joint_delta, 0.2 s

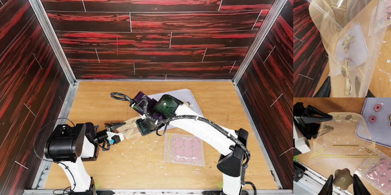R joints 57 110 116 -76 5 29, 237 57 232, 24 24 -94, 49 -87 -10, 30. L joints 2 105 17 75 63 61, 310 166 107, 48 -87 -10, -60 -25 -76, 36. Camera -126 52 899, 63 0 -78, 0 -100 0

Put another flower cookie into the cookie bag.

R499509499500498497497 L500500500500500500496
